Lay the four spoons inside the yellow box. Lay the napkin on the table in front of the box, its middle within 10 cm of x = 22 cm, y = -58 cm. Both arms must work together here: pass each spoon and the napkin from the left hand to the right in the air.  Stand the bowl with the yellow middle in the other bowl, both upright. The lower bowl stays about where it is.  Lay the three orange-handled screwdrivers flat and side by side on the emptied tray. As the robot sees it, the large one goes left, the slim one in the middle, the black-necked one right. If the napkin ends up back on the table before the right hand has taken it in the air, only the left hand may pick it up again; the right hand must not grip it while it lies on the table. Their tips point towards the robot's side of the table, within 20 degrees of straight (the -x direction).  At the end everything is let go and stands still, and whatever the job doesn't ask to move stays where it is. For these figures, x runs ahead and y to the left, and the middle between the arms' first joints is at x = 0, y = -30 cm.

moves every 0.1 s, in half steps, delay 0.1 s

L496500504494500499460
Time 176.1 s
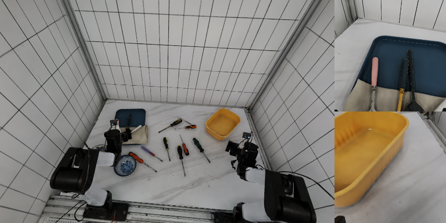C548 R607694365525545586596501471092 L430690387484534592598496519092

L495502508486500497460
L488500521471498494460
L481492530463498491473
L477492532453496490483
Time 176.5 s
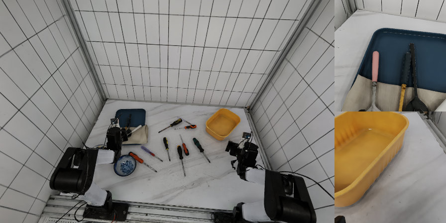C548 R607694365525545586596501471092 L429691389483543589598497520036

L478508522445498489500
L481526512437498487500
L480544506431498486500
L480556500425498486500
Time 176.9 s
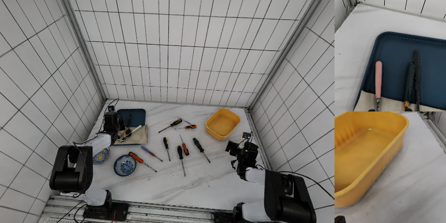C548 R607694365525545586596501471092 L425685398484559579597496522026

L480552496425498486500
L481544494427498486500
L483538487433498488500
L488536479445498491500
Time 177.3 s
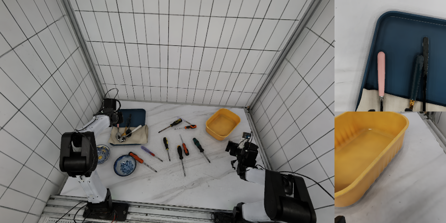C548 R607694365525545586596501471092 L422688404488580558597497523026

L489534471451498492500
L490528473455498492500
L488520483459498494500
L487516487461496493500
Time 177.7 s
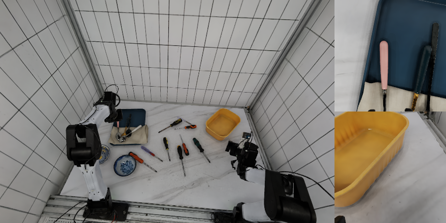C548 R607694365525545586596501471092 L421690405491591541597499524026

L490516481469498495500
L490518479469498495500
L488518479467498495500
L489514485476498496500
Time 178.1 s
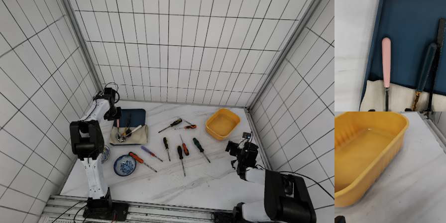C548 R607694365525545586596501471092 L420690406492595530597500525026

L490514481482498498500
L495516470484498497500
L496512478488498499500
L495510484490498499500
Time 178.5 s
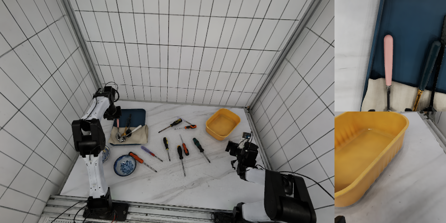C548 R607694365525545586596501471092 L420691406493597525597500525026

L495510486492500499500
L495508490494500499500
L495506494
L498504498
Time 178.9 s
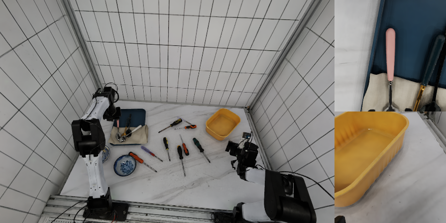C548 R607694365525545586596501471092 L419692404494597522597500526026

hold
hold
hold
hold
